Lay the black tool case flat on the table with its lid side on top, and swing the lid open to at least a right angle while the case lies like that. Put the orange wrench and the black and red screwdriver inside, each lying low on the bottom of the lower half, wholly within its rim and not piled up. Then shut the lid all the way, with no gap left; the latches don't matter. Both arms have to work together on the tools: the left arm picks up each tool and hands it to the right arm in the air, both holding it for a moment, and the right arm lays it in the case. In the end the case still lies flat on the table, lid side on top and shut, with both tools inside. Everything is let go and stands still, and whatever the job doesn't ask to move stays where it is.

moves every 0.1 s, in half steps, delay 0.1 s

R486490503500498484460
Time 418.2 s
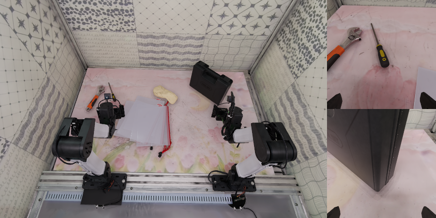C558 R595706387509537592600499491094 L436710386482546587598506518094

R472478505500498467460
R463468509500496452460
R465454515505498445475
R474444519508500442485
R475444517507502440500
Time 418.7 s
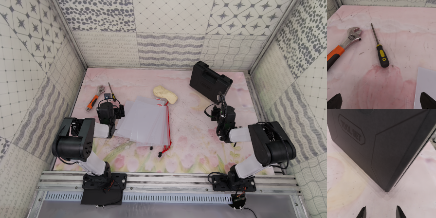C558 R587704388512536592597476497030 L436710386482546587598506518094

R477444516507502438500
R478444518507504438500
R483446521505504439500
R483450523505504439500
R484458527503504437500
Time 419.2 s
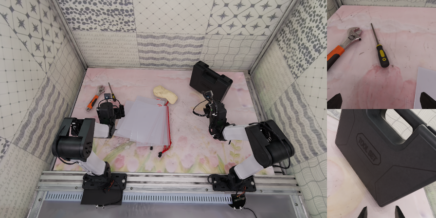C558 R580695391519527594583444499030 L436710386482546587598506518094

R484460527501502438500
R484454533503502439500
R485446537505500441500
R486446541507500440500
R486446541507500440500
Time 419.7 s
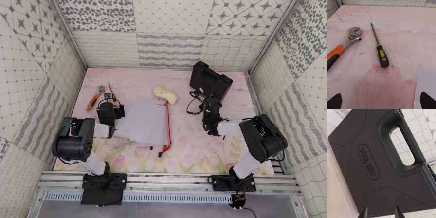C558 R576690396525520595557418502030 L436710386482546587598506518094

R487444545507498440500
R487442547507498440500
R488440549508498442500
R490444548508498442500
R492444548505498441500
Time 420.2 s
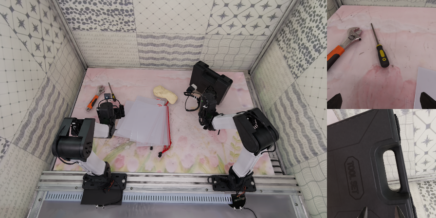C558 R572683405526509596525403503030 L436710386482546587598506518094

R492446548505498441500
R494456534506498457500
R500468523506500474500
R501478510505500486500
R498482509507500494500
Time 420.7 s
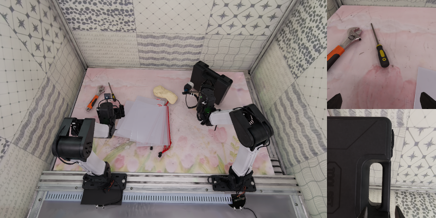C558 R571679410526503596500400503030 L436710386482547587598506518094

R498484509506500499500
R499484511
R500486508
R500490506
hold
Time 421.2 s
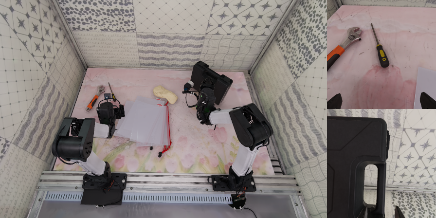C558 R571676411526500596499400500030 L436710386482547587598506518094

hold
hold
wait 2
R508500525
R516500547
R515502542
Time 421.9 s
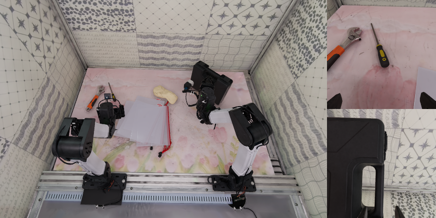C558 R572675414527499596500400499030 L436710386482547587598506518094

R513508542
R507514537495498497500
R505514544493498498500
R505514528493500498500
R506514523493500498500
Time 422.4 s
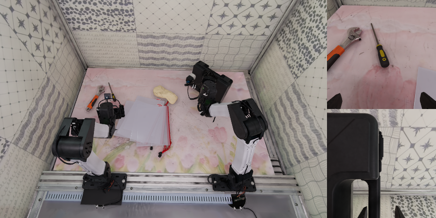C558 R575675423527498596500400498030 L436710386482547587598506518094

R505514519493500498500
R506514523493500498500
R509514520493500498500
R507514519493500498500
R504516517493500498500
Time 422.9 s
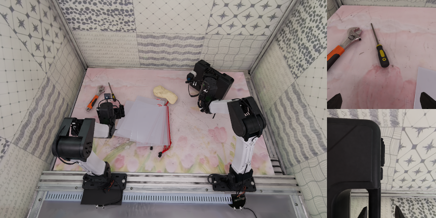C558 R576675427528498596500400498030 L436710386482547587598506518094

R504516517493500498500
R503516514493500498500
R502514508493500498500
R501514504
R498514500
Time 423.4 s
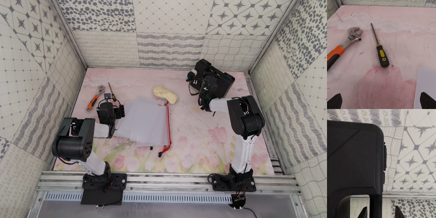C558 R577675429528498596500400498030 L436710386482547587598506518094

R498512500
R498512500
R500512500
R500508500
R500504500
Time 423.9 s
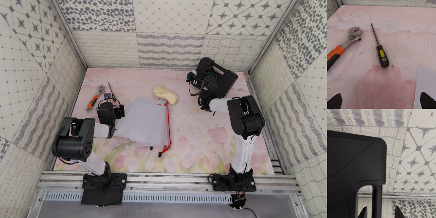C558 R577676429528500596499400500030 L436710386482547587598506518094

hold
hold
hold
hold
hold
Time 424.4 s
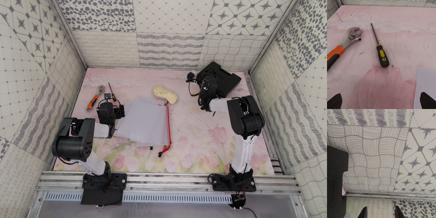C558 R577677429528501596499400501030 L436710386482547587598506518094

R516504504504508515540
R531512509506514531540
R543518514507522544538
R553524513507526552519
R556526510508528554510
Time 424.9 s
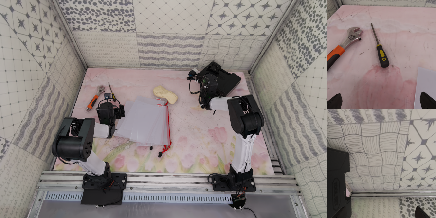C558 R581678432533503594514401498087 L436710386482547587598506518094

R556528508508530556500
R555530506509530558500
R555532506507530558500
R555532506507530558500
R555534506507532558500
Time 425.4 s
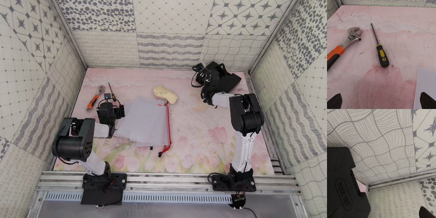C558 R590681435545511588543411489087 L436710386482547587598506518094

R553536505506532556500
R552540503506532556500
R552542503504532557500
R552542503504532557500
R552542503504532557500
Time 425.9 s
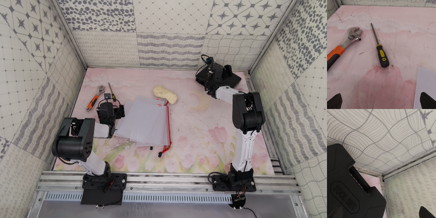C558 R600685438554524581567430476087 L436710386482547587598506518094

R550542502506530554500
R546544501504530555500
R544546501504528557500
R540544504504528557500
R540544502504528557500
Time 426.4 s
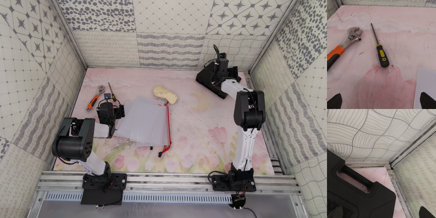C558 R610689441558539572580455460087 L436710386482547587598506518094

R540546502504528557500
R539546500502526557500
R539546500502526557500
R537546501502528557500
R533544500501526553500
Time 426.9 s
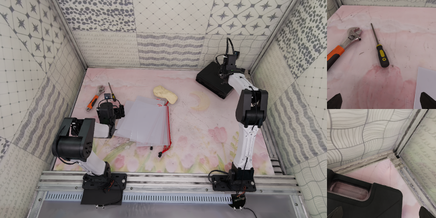C558 R620693444554553565582485445087 L436710386482547587598506518094

R524542498500522548500
R517540496498520542500
R506532492497514530500
R504528493498512525500
R504524493497510521500
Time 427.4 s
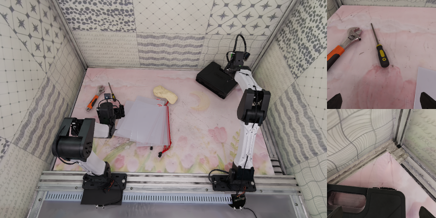C558 R624697445547564561577504436088 L436710386482547587598506518094

R510522499499512521500
R516520500499512521500
R518522497499514521500
R513522495499512519500
R506518492497508513500
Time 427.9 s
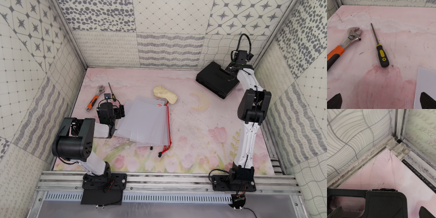C558 R627699446543568559572514432088 L436710386482547587598506518094

R500516492496506509500
R497512495497504505500
R499510496
R499512496
R499510496
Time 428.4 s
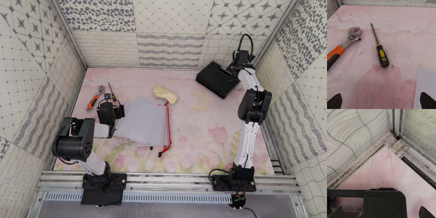C558 R627700445542570558571515431088 L436710386482547587598506518094

R499508496
hold
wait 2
R506516509
R513530517500498498500
R517542525
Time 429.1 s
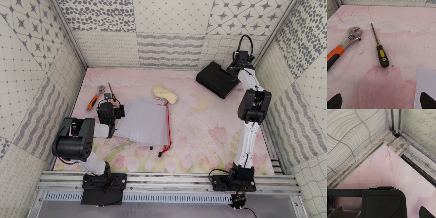C558 R627702446542570557570515430088 L436710386482547587598506518094

R517540525
R516522523
R514506523506496499500
R512498524508496498500
R510498522508494498500
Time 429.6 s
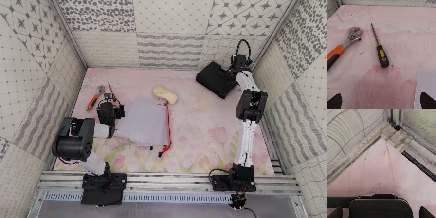C558 R629711448542572556569514429088 L436710386482547587598506518094

R508500516506494499500
R508504515504494499500
R508506515503496497500
R508510516
R508508515
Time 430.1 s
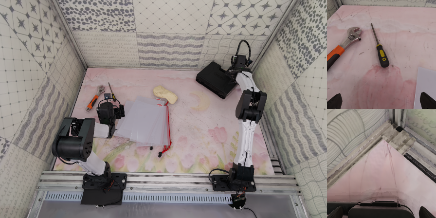C558 R630713450541572556570515430088 L436710386482547587598506518094

R507500513503496497500
R506498509
R506498507
R506498507
R505498505
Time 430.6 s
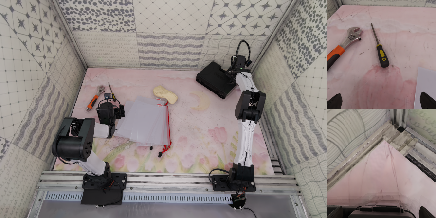C558 R630714450541571557570515430088 L436710386482547587598506518094

R505498505
R503498505
R501498504
R499496504
R499496502
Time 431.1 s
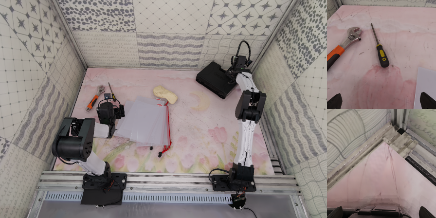C558 R631714451541571558571515431088 L436710386482547587598506518094

hold
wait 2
R500498500502500500460
R500498500500500500460
R498498500500500502460
R498498500500500500460
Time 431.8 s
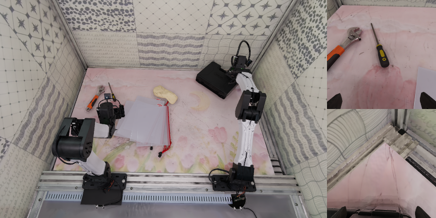C558 R631714451541570558571515431078 L436710386482547587598506518094

R498498500500500500460
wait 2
R504498476500508500490
R508498452500514500490
R514498426500522500490
R518498411500528502490
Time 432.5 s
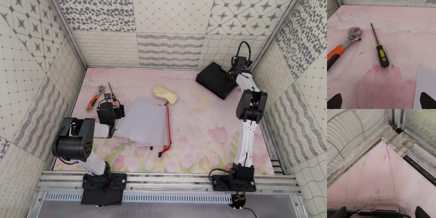C558 R631714447543570557569515429079 L436710386482547587598506518094

R522496401500532502490
R523496397500534500490
R523496412500532500490
R522496410498534500490
R522494401498536500490
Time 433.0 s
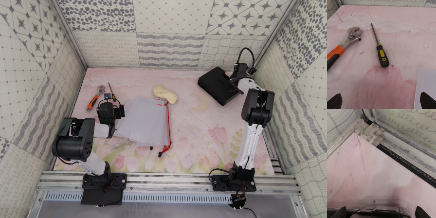C558 R633713432551570551559515421079 L436710386482547587598506518094

R521494404498534500490
R521494398498534500490
R520494394500536500490
R520494400498534500490
R519492398498536500490
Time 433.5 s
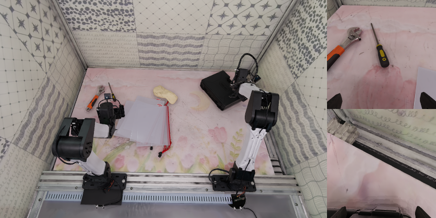C558 R635713417558570542545515412079 L436710386482547587598506518094

R520492394500536500490
R517492397500534500490
R515492391500536500490
R515492391500538500490
R514492395500536500490
